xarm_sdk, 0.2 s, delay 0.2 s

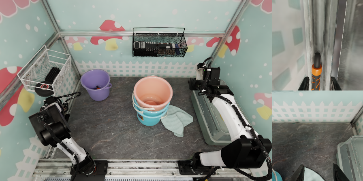R 415 -304 291, 81 -1 -58, 0 -100 1, 42. L 270 559 23, 9 34 -94, 0 -94 -34, 27. Camera -128 59 848, 64 -2 -77, 0 -100 2
right.set_servo_cartesian([415.1, -304.1, 291.2, 179.4, -54.4, 0.3])
right.set_gripper_position(385)
left.set_servo_cartesian([269.6, 559.0, 22.7, -160.1, -4.7, -1.9])
left.set_gripper_position(246)

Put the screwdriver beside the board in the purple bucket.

right.set_gripper_position(384)
left.set_servo_cartesian([277.5, 576.1, -1.4, -157.3, -5.1, -0.5])
left.set_gripper_position(238)
